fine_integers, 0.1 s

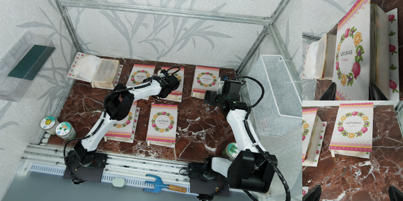R 341 -321 188, 70 -3 -72, -5 -100 0, 93. L 462 46 95, 68 53 -50, -3 -67 -74, 45. Camera -183 -19 918, 54 3 -84, 9 -100 2
34057,-32119,18800,28936,-705,11784,9316,46152,4598,9549,-21785,4120,-8474,4511

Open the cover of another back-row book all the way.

34065,-32117,18802,28944,-708,11766,9317,45898,5263,8621,-21374,4087,-8203,4436
